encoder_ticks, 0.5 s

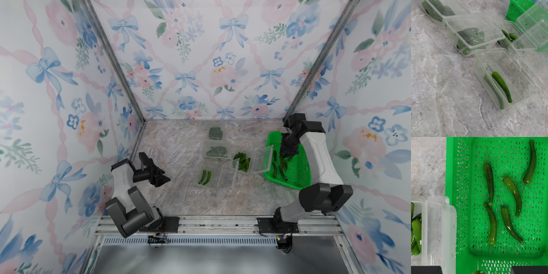R joints -5 90 98 -82 4 14, 281 -330 213, 27 -10 -96, -33 -94 0, 16. L joints 35 76 49 -75 65 78, 204 281 128, 45 -79 -41, -70 -60 39, 74. Camera -126 59 886, 62 1 -78, 1 -100 -1
1994,3072,3160,1120,2097,2208,16,2448,2908,2607,1190,2788,2932,74

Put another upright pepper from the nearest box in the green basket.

1908,3288,3202,1082,2053,2030,14,2448,2908,2607,1190,2788,2932,74
